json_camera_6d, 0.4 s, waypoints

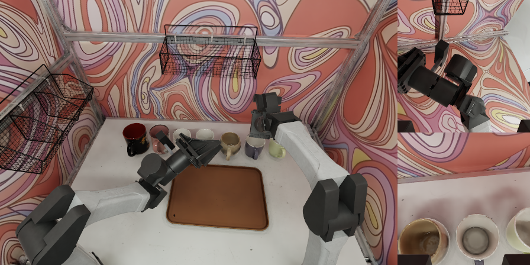R 225 13 828, 6 -2 100, 99 12 -6, 21. L 56 41 614, 76 -63 12, -24 -45 -86, 32. Camera 790, -1 -69 -72
{"right": {"position": [0.225, 0.013, 0.828], "rotation": [0.119, -0.993, -0.029, 0.991, 0.120, -0.062], "gripper": 0.021}, "left": {"position": [0.056, 0.041, 0.614], "rotation": [-0.601, -0.632, 0.489, -0.235, -0.445, -0.864], "gripper": 0.032}}

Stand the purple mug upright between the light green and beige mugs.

{"right": {"position": [0.228, 0.018, 0.831], "rotation": [0.115, -0.993, -0.015, 0.990, 0.116, -0.078], "gripper": 0.021}, "left": {"position": [0.056, 0.041, 0.614], "rotation": [-0.601, -0.631, 0.490, -0.235, -0.446, -0.864], "gripper": 0.031}}
